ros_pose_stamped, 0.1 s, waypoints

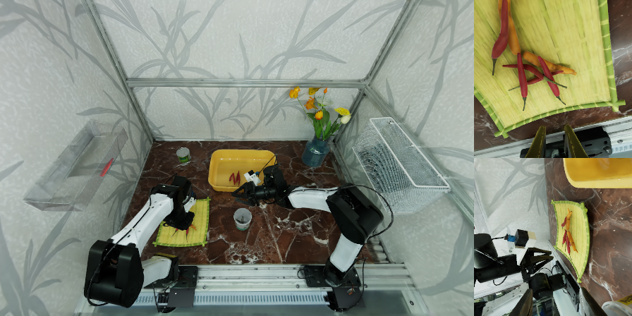R 270 57 142, -1 95 -32, -3 -32 -95, 43. L 165 273 94, -4 2 -100, -33 -95 -1, 17. Camera -128 59 868, 64 -1 -76, 0 -100 0
right_pose: {position: {x: 0.2700, y: 0.0572, z: 0.1425}, orientation: {x: -0.813, y: 0.012, z: 0.012, w: 0.582}}
right_gripper: {position: 0.0431}
left_pose: {position: {x: 0.1649, y: 0.2730, z: 0.0942}, orientation: {x: -0.986, y: 0.165, z: 0.020, w: 0.006}}
left_gripper: {position: 0.0174}

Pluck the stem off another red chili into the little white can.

right_pose: {position: {x: 0.2648, y: 0.0627, z: 0.1653}, orientation: {x: -0.782, y: 0.003, z: -0.001, w: 0.624}}
right_gripper: {position: 0.0439}
left_pose: {position: {x: 0.1677, y: 0.2813, z: 0.0921}, orientation: {x: -0.975, y: 0.220, z: -0.001, w: -0.002}}
left_gripper: {position: 0.0183}
